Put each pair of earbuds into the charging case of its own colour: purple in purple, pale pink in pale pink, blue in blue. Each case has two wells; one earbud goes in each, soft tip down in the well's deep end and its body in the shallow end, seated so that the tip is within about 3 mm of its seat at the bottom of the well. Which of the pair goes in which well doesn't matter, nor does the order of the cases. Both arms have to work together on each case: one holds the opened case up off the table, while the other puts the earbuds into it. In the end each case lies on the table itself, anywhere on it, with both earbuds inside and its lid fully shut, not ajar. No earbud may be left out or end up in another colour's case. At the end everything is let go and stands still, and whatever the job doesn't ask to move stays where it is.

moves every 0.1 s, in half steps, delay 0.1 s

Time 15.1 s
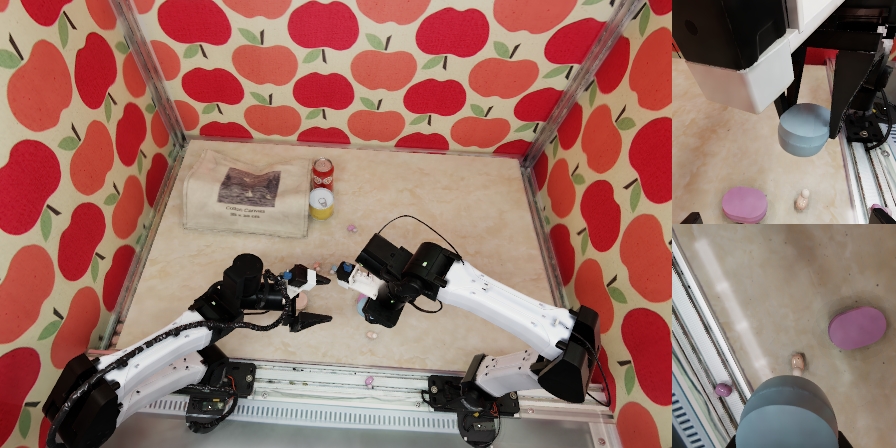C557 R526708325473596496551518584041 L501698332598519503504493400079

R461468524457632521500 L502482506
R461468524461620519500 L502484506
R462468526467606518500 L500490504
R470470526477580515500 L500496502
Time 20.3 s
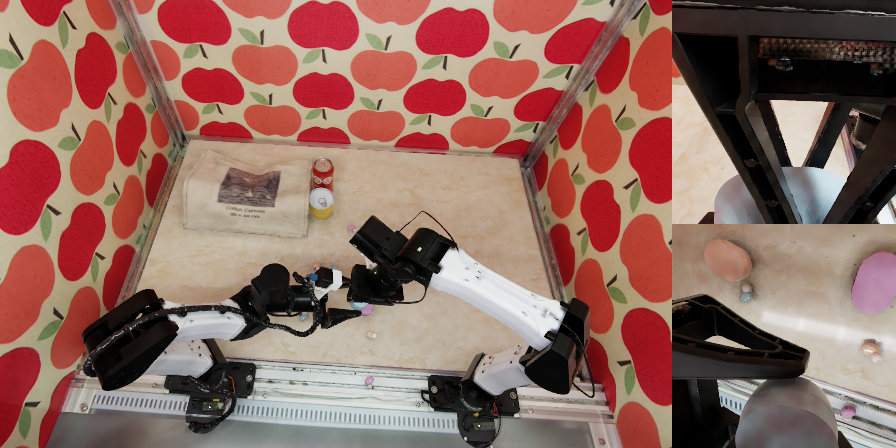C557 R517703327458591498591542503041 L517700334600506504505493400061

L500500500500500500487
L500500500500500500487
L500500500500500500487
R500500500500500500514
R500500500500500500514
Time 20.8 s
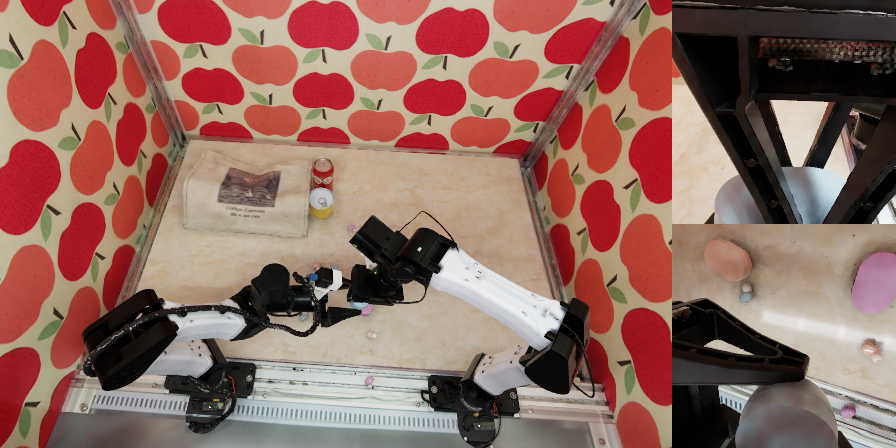C557 R517703327458591498591542503042 L517700334600506504505493400058

R500500500500500500510
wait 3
R506484500
R512468499
R518454497
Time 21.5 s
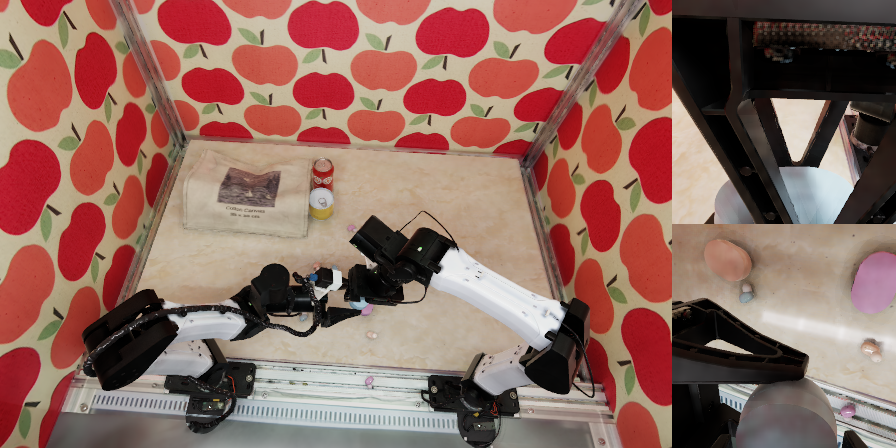C557 R517702327458591499591542503053 L517700334600507504505493400058

R522448495
R501454490505482520524
R479456489513462541524
R493462478528448562513
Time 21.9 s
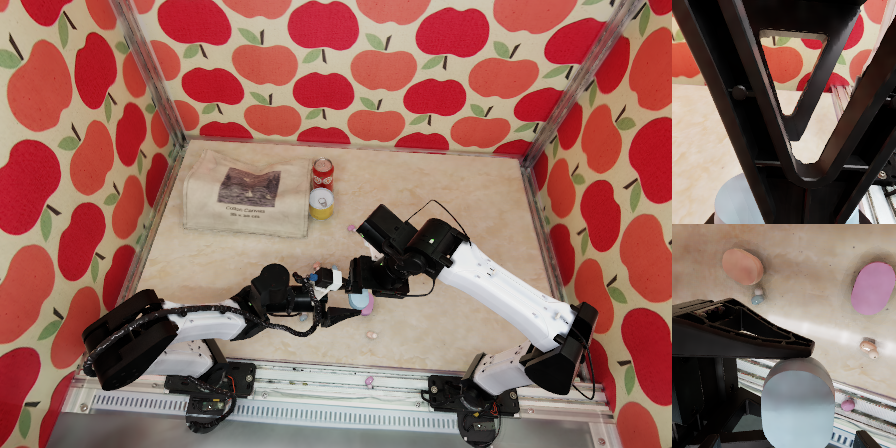C557 R518695328454589500589546507070 L517700334600507504505493400058

R508466471541440576500
R528470462557438581500
R528462462571436584500
R522462465587436581500
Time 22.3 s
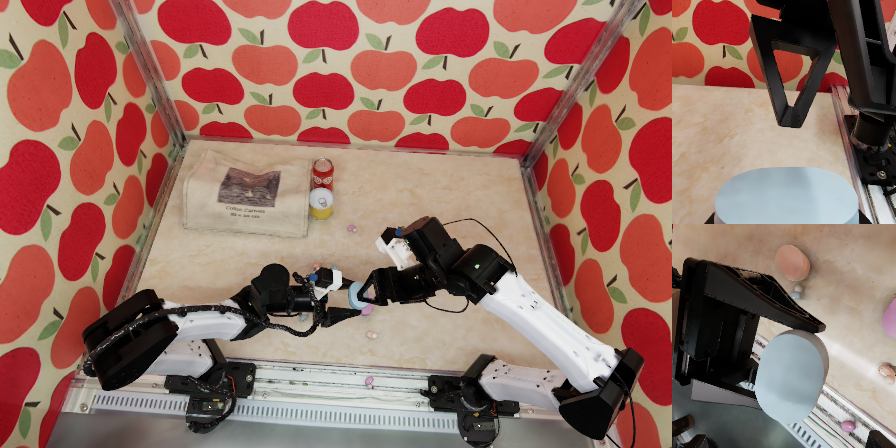C557 R524694325429571502567566533077 L517700334600507504505493400058

R520462469599440574500
R513456481612448565500 L503468488503510486490
R510448493622456558500 L504438476506522472490
R492440504623460548500 L507434480508526467490
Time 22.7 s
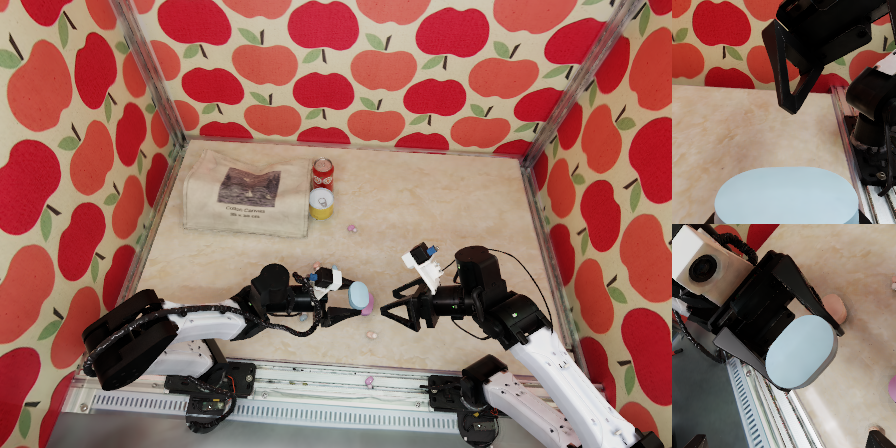C557 R530694325410541511536559573077 L517699333600505503503493400058

R479440511619464541500 L507444486506528468490
R463454510598466532500 L508460496504522476490
R458470509580468527500 L506464504505516480490
R462482504555474519500 L504462502507512484490
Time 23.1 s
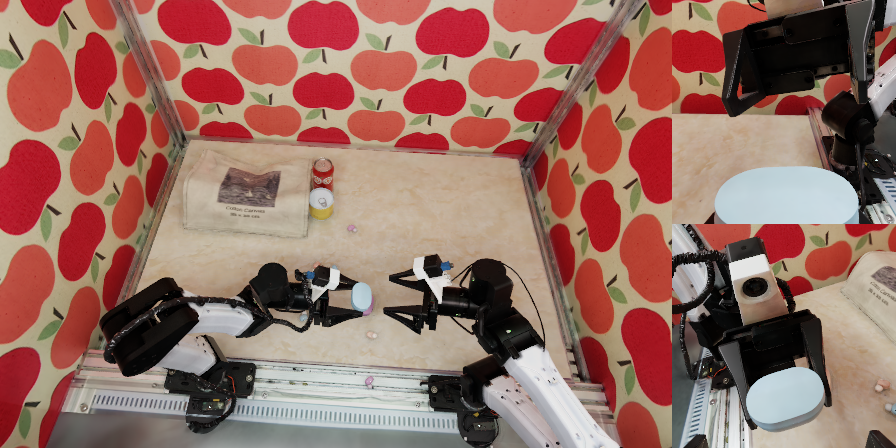C557 R527689330403519513517521596077 L518696331600495492492492401058

R470492500537480512500 L502468502507508488490
R483488491527486510500 L500476502505504492490
R491488487519490509500 L502484504504502494490
R495492486512492505500 L502486506
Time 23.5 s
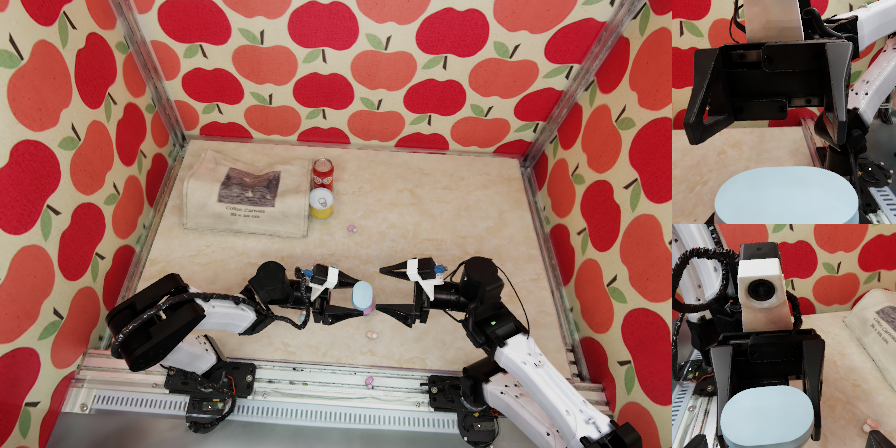C557 R523689333401513510510505599077 L519693331599490489488495401058

R495496486506492504500 L503488508
R495498486504492504500 L503490508
R495500486504492502500 L500494506
R497502488502494502500
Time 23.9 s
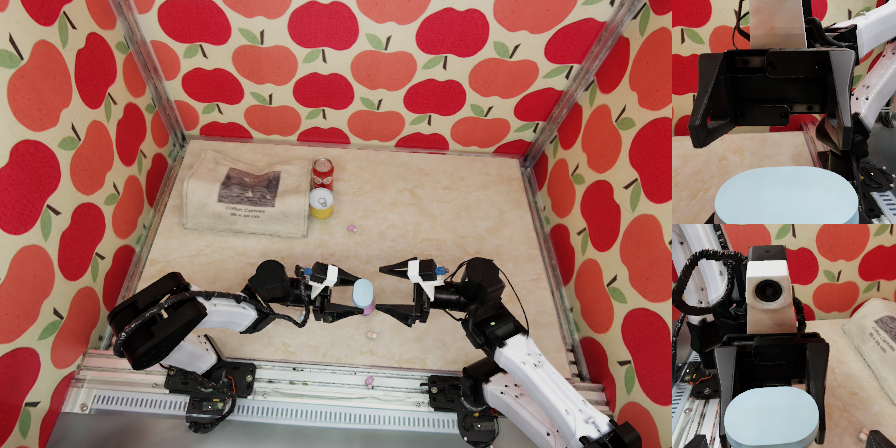C557 R523687332401511509509502600077 L519691332599488488488496401058

R497502492
R500502494
hold
hold
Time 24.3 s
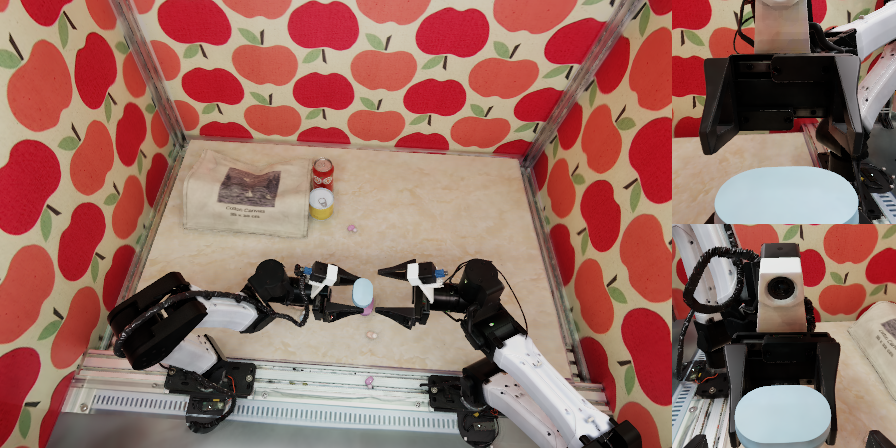C557 R522688331401510507507501600077 L519691332599488488487496401058

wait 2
R488500501498498498500
R476498504
R464496504498498498500
R457492515
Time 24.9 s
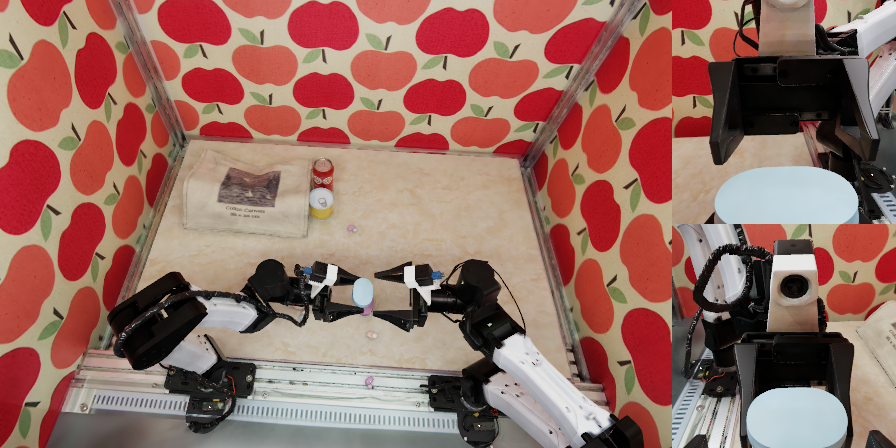C557 R520689329401511503503502600077 L519691332599488488487496401058

R463488518
R471482522506506504500
R485476519506506506500
R493478518504506504500
